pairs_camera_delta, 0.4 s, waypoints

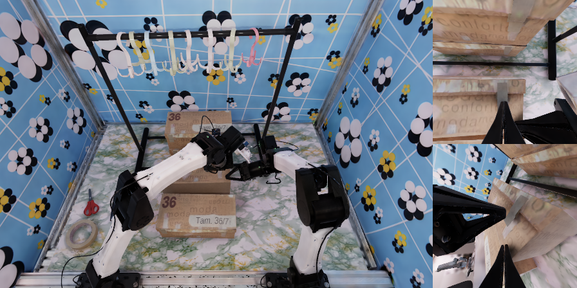R 48 123 861, -91 29 28, 34 16 93, 0. L 11 75 869, 7 22 97, 100 -9 -5, 0. Camera 879, -1 -64 -77

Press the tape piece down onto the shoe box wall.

R: position x=+5 y=+7 z=+10 rotation rx=+0.5 ry=+3.6 rz=-1.8 | L: position x=+0 y=+5 z=+6 rotation rx=+0.4 ry=-0.1 rz=+0.3
